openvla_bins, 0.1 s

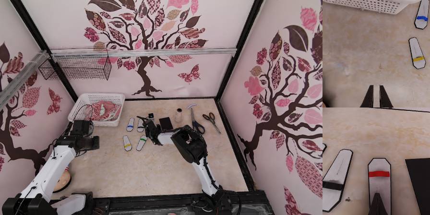R -64 137 1036, -14 -17 97, 98 -14 12, 0. L -364 199 816, -5 25 97, 99 -10 8, 12. Camera 894, 0 -66 -75

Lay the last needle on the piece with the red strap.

128 128 128 128 128 128 0 128 128 128 128 128 128 33
